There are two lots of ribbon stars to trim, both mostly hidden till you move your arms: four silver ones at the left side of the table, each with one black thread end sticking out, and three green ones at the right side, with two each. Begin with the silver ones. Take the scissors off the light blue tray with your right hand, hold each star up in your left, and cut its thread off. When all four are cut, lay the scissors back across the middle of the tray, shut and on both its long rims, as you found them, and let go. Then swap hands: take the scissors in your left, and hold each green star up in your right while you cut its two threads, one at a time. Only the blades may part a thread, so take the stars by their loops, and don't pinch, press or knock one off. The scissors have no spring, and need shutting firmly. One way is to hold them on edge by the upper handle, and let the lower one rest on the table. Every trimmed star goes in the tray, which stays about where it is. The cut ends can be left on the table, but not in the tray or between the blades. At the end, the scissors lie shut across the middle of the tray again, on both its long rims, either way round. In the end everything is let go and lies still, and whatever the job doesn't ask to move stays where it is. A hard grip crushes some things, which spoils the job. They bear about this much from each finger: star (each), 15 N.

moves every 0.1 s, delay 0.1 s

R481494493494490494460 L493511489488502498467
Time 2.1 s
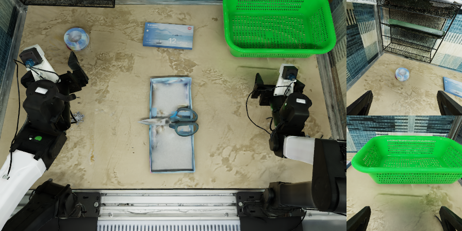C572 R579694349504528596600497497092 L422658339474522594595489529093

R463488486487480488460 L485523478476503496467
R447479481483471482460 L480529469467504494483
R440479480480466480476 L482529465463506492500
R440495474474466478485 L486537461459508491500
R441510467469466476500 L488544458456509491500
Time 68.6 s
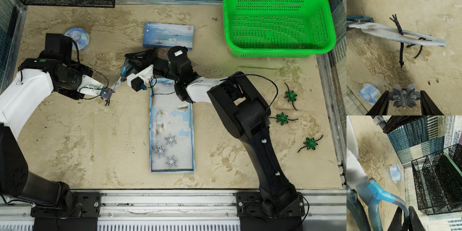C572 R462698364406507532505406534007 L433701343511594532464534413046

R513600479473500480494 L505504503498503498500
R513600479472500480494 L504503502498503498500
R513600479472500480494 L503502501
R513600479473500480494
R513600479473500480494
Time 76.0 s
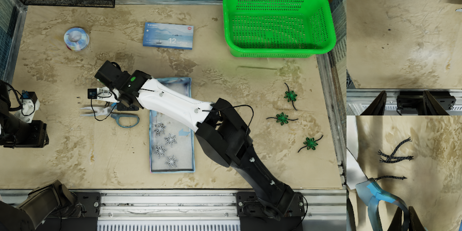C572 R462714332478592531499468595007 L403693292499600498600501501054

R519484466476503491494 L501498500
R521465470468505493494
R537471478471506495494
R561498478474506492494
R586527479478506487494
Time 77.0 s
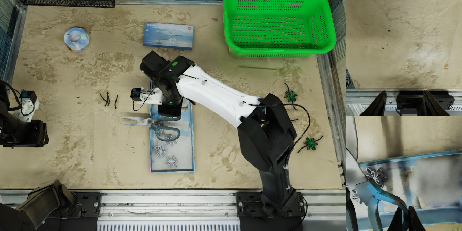C572 R506706322491600503514498599007 L403692292499600499600501501054

R537513503498499504494
R515517501498498504494
R497518500498496504494
R492517497497496503494
R493515497497497502494
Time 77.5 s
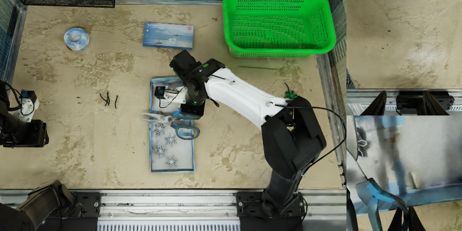C572 R514709325488599506516496599007 L403692292499600499600501501054

R494515497496497501494
R496516494494497500494
R498516493494497500494
R499516492493497499494
R499516492493498499494
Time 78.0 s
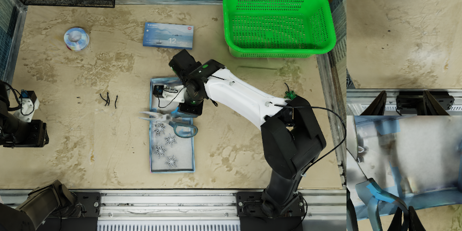C572 R512709326487599508515494599007 L403692292499600499600501501054

R499516491493498499494
R499515491493498499494
R500513492494498499494
R500507494496498500494
R500502496
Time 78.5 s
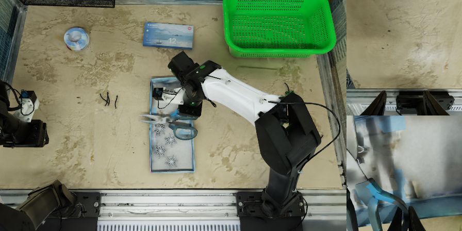C572 R512713324487599502513499599007 L403692292499600499600501501054

R501500498
hold
hold
hold
hold
R501500499500501499518
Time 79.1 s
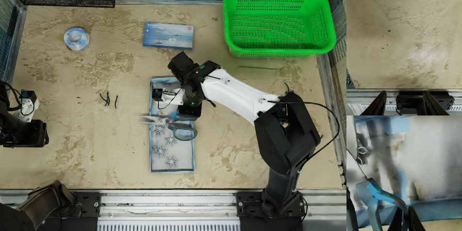C572 R512713324486599502512500599007 L403692292499600499600501501054

R502500500500501499518
R503488500500501499514
R504476500
R503470495501500500533
R500466493503500502533
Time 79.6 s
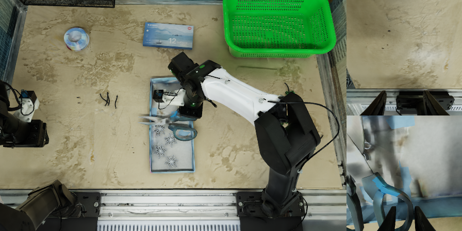C572 R513710322489599499512502599047 L403692292499600499600501501054

R497472482504498504518
R494479473504497505500
R494490470503497504500
R492496476503499504500
R492501490504501504500
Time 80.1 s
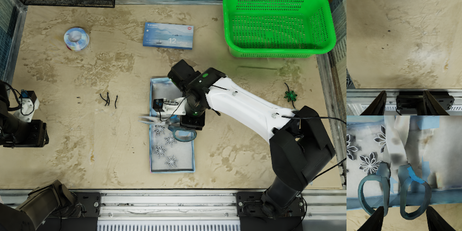C572 R513707311488599498507503600056 L403692292499600499600501501054

R493505499505502504500
R493509505505502505500
R493513507505501504500
R493508507504501504500
R493504507504501504500
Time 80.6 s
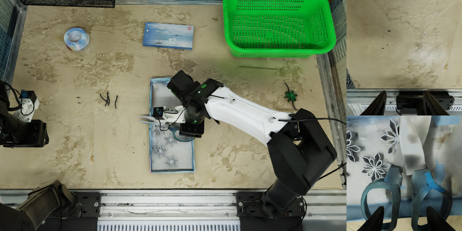C572 R513712310486599500507501600056 L403692292499600499600501501054

R494502506503501503500
R496501504
R496500508502495501478
R497500511501488501478
R497499511501489501470
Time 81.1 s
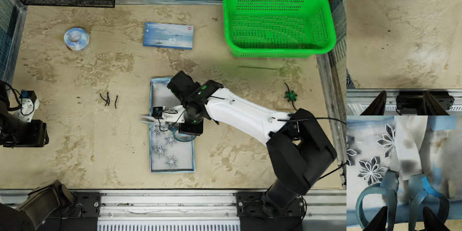C572 R512713310485599500504500600035 L403692292499600499600501501054

R497497509502492501481
R498496507502496501490
R497496506502498501494
R497496506502499501494
R497496506502499501494
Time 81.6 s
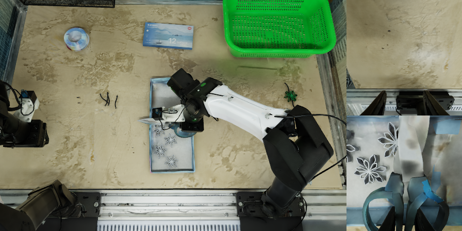C572 R512713312484599500498500600023 L403692292499600499600501501054

R497496506501500501504
R498497505
R499499502
hold
hold
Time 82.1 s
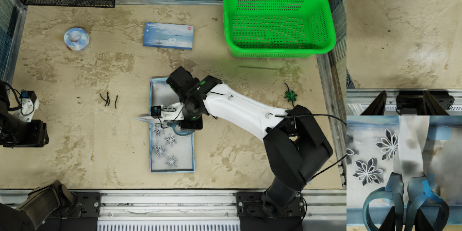C572 R511712313483599501497498600023 L403692292499600499600501501054

hold
R501501499500500500514
R501501499500500500512
R501500499500500500508
hold
hold
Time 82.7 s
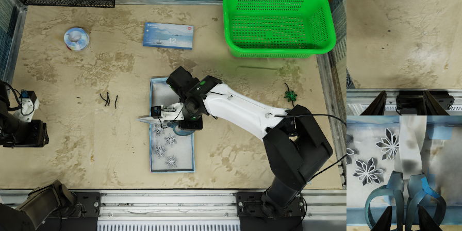C572 R511712313483599501497499600034 L403692292499600499600501501054

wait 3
R504486499
R506471499
R515461500501505500500
R520452503503510502500
R538458503504523503500 L525500503498511501475
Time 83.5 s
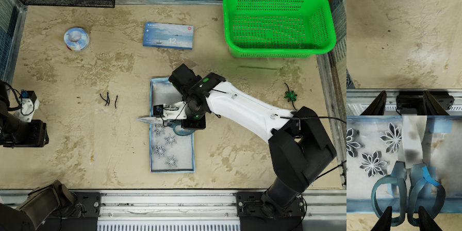C572 R516703313483599502503499600034 L404692292499600499600501500049

R552469502503534503500 L550501506498523502475
R564480499502542502526 L570501507497531502487
R566485498502545501526 L572501504496531503500
R564486500503546501514 L570501504495528504500
R563485502504547501500 L568501507495527505500
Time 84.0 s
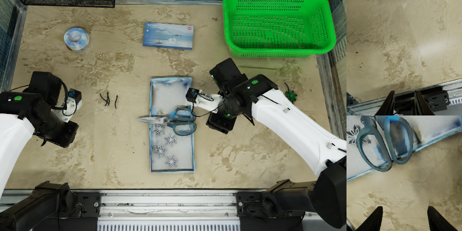C572 R538696312483598512548498588059 L430693295496600497590502456030

R563485502504547501500 L569499512497527505500
R564486502503547501500 L570498514499528504500
R565487501503546501500 L571498515499529503500
R565487500502546501500 L572499515499530503500
R565488498502545501500 L573500515498532503500
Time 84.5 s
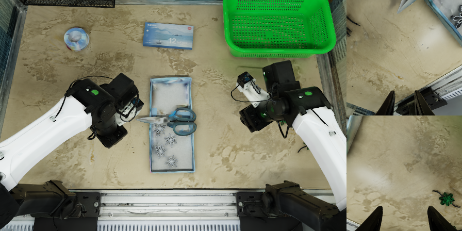C572 R567690314493597525593498538059 L464693300490599497558503419030

R564487498502545501500 L572500513498534504500
R564487498503545500500 L571501511497536505500
R564485499503545500500 L569501510496537506500
R543486502504530499500 L568502509496538507500
R523486505504517498500 L566503507495539507500
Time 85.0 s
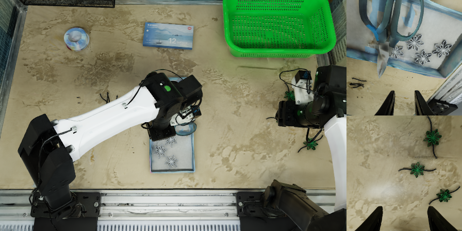C572 R590688312505597525599499484059 L499693306488599502516504401030

R506491506503506498500 L539503502495528507500
R503492506503503498500 L512503498496517507500
R503492506503502498500 L490502495496508508500
R503492506503501498500 L490501497497504506500
R502492506503501498500 L494502500498503504500
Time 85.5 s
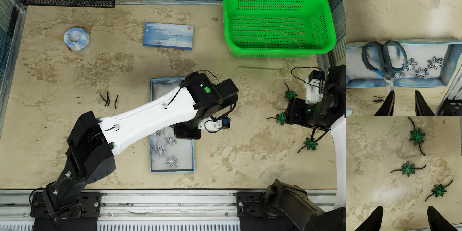C572 R590686312505596527598500481059 L507694305484599502497501400030

R502495504 L496502501499502503500
R501497502 L498502501
R501499501 L499503501
R501499502 L499504501
R501499502 L500503500
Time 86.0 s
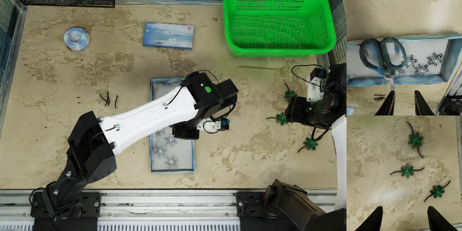C572 R590686313506596527598499480059 L506694305482598501495500400030

R501499502
R500499502
hold
hold
hold
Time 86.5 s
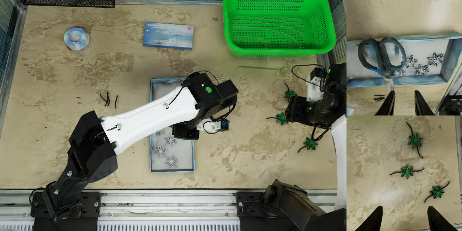C572 R591686313507596528598499480059 L506694305482598501495500400030

hold
hold
R501508503497480500512 L508517501
R502517505493461500512 L515533502500501500500
R502525508489445499506 L515543503
R500530509488436499500 L511546503
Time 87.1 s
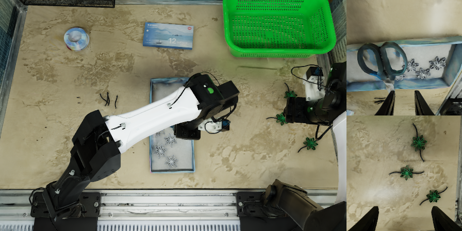C572 R592689315502597523600496505070 L508701306481598501495500400030

R497530508489431498500 L505540500
R498528506490430497500 L502534501
R498528505490429495500 L502523500
R499529504491429494500 L502514500
R500531503492431492500 L503506501
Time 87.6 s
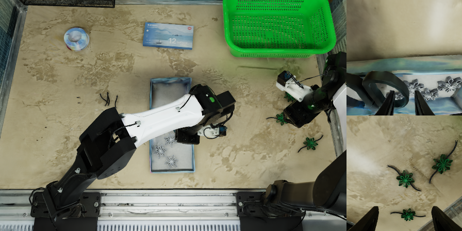C572 R594700320496600508557495582070 L508713306480598501495499400030

R502531502493433491500 L501503500
R502534499494452493500
R501539495494471497500 L499501499
R500533490493485499500
R499524488493492501500 L500498500
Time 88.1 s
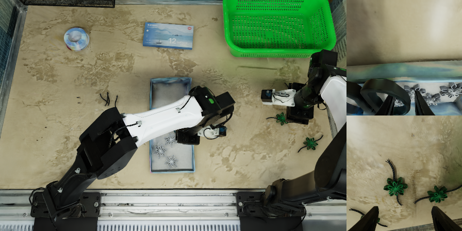C572 R595709323502600506515494599070 L508714306481598501495500400030

R498514489494495501500 L500497500500500499470
R497512487494497502500 L500497500500500499470
R496512485493498502500 L501496500500500499489
R496512484493498502500 L500496500500500499493
R496511485493499502500 L500496500500500499493
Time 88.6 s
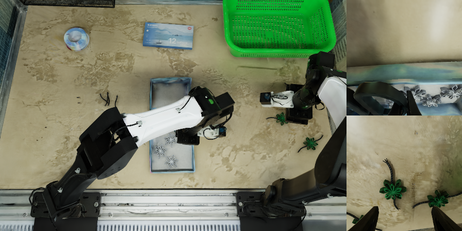C572 R596711323502600506511494599070 L508715306481598501495500400008

R497508488494499502500 L500496500500500499493
R498504492496500502500 L501496500
R499501495 L501496500
R499500496 L501496500
R499500498 L500497500
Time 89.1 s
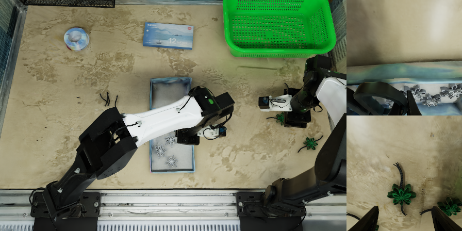C572 R595712320501600501510499599070 L508714306481598501494500400008

hold
hold
hold
hold
R500508500 L500484501
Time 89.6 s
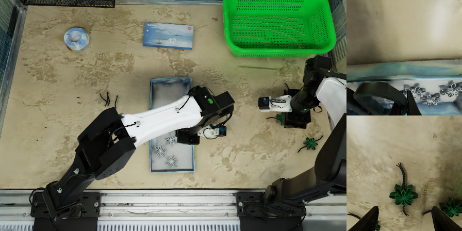C572 R595713320500600501510499599070 L508713306482598501494500400008

R500517500 L501467503
R500521501 L507458513502480494493
R501519504 L512457522505461487493
R502511508504500499500 L512464526505445483493
R502505508505500499500 L513468530504436481493
